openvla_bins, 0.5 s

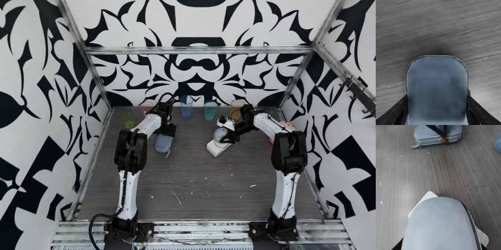R 184 65 967, -73 41 55, 15 -68 71, 53. L -126 44 1048, 6 33 94, 98 16 -12, 76. Camera 890, 1 -62 -78

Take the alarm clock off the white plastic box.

128 128 128 128 129 128 119 128 128 128 129 127 128 190
